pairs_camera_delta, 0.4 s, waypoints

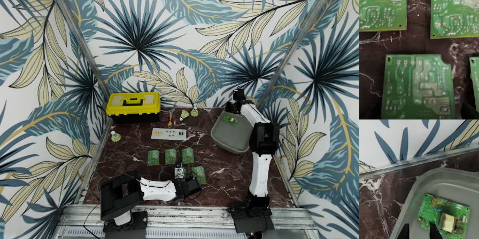R 351 -74 1052, 2 1 100, 97 23 -2, 23. L 8 334 837, 4 4 100, 99 -12 -3, 90. Camera 887, 1 -63 -78

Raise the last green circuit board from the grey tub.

R: position x=+26 y=+6 z=+56 rotation rx=-6.4 ry=+9.5 rz=+14.8 grip=+1 | L: position x=-21 y=-20 z=-33 rotation rx=+3.3 ry=-1.7 rz=+1.0 grip=+1
